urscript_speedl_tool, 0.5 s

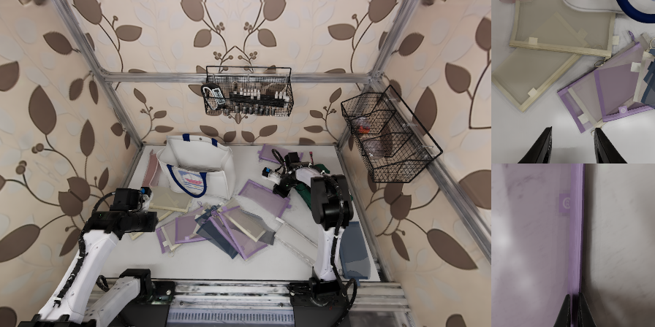R 133 873 539, -40 90 16, 49 6 87, 6. L -357 745 334, 0 91 41, 100 1 -3, 40. Camera 896, -1 78 63, 100 1 0

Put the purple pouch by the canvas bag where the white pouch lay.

speedl(in_tool([0.000, 0.001, 0.000, 0.00, 0.00, 0.00]), a=5) # right
rq_move(250) # right
speedl(in_tool([0.000, 0.000, 0.000, 0.00, 0.00, 0.00]), a=5) # left
rq_move(147) # left
